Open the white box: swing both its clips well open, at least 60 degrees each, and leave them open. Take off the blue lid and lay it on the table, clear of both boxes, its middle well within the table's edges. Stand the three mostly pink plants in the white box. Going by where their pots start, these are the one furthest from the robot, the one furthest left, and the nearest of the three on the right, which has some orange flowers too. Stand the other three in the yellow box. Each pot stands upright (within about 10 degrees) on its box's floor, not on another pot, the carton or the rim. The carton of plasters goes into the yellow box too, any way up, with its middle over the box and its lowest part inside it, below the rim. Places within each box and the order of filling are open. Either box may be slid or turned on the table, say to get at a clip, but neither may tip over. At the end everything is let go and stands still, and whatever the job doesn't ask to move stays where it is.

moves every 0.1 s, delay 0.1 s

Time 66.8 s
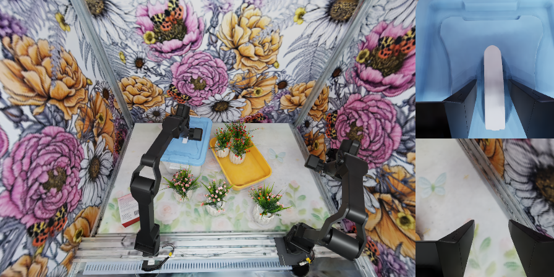C549 R638672354525587543587499450043 L477673406509584554599500484039

L501491502502500500500
L501482503503500499500
L501478505505500499500
L501477507507500499500
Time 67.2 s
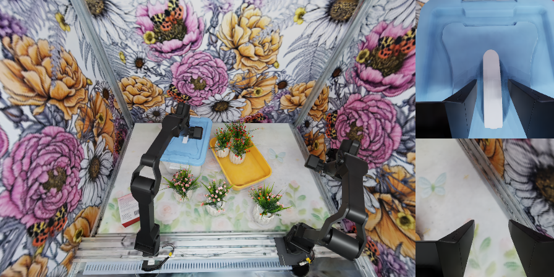C549 R638672354525587543587499450043 L477670407509583555599500483038

L501487505504500499500
L500492502
L500498500
hold
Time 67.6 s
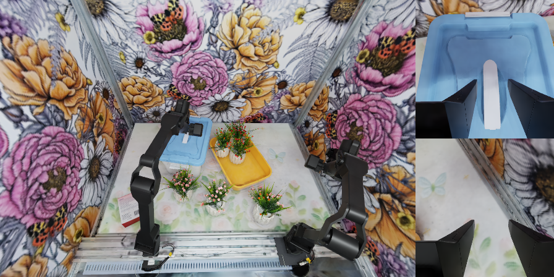C549 R638672354525587543587499450043 L478666408510580559599500483038

L500498500
L500497500
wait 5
L502500512504500500500
L504501524507500499500
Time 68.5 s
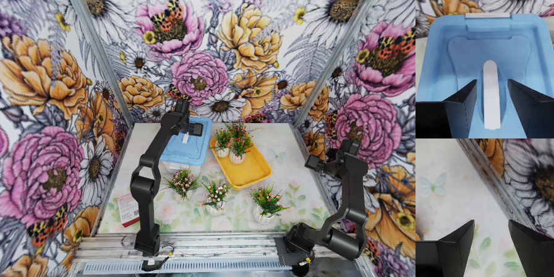C549 R638672354525587543587499450043 L478665409510580560599500483038

L507502542513500498500
L508503554517499497500
L509503560518499497500
L509503561518499497500
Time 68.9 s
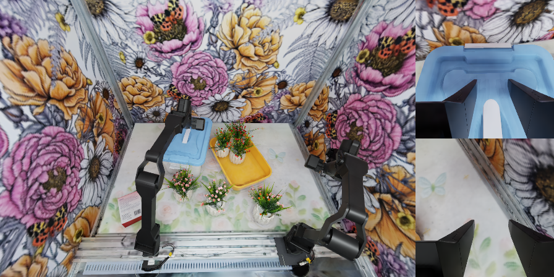C549 R638672354525587543587499450043 L481667426512567573599500484038

L507506547513500498500
L505511533508500499500
L502514518
L501515511
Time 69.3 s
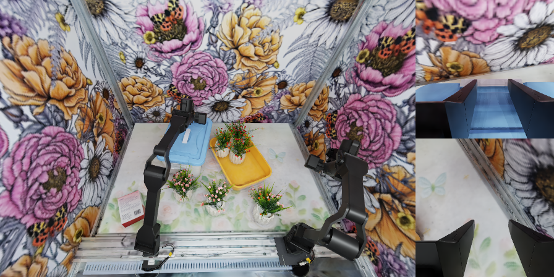C549 R638672354525587543587499450043 L483671444513554583599500484038

L501511510501500500500
L502508511502500500500
L502505511503500500500
L502500510504500499500
